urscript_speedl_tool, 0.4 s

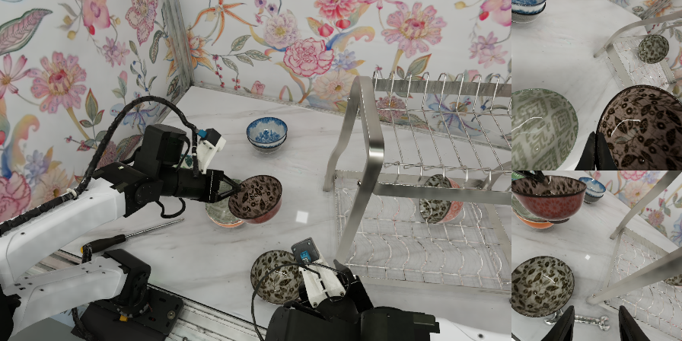R 103 530 227, 2 51 86, 90 -38 21, 41. L -59 559 427, 78 56 30, 62 -57 -54, 4. Camera 717, -2 76 65, 100 2 0

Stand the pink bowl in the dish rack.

speedl(in_tool([0.107, -0.045, 0.032, 0.00, -0.11, 0.24]), a=5) # right
rq_move(140) # right
speedl(in_tool([-0.002, -0.001, 0.002, -0.01, 0.00, 0.00]), a=5) # left
rq_move(255) # left
